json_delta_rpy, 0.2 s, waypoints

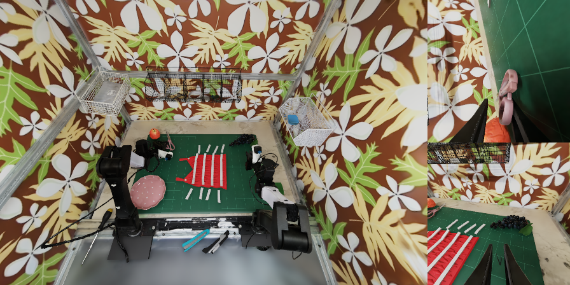R 344 -283 156, 95 24 -21, 24 -97 0, 20. L 489 227 38, 75 -56 -36, -29 21 -93, 32. Camera -119 -60 880, 60 -3 -80, -2 -100 2

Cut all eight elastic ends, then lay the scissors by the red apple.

{"right": {"position": {"x": 0.3, "y": -0.9, "z": 0.7}, "rotation": {"roll": -0.3, "pitch": -0.2, "yaw": 0.1}, "grip": 0.20}, "left": {"position": {"x": 1.1, "y": -4.1, "z": -8.4}, "rotation": {"roll": 8.8, "pitch": 12.3, "yaw": 6.4}}}
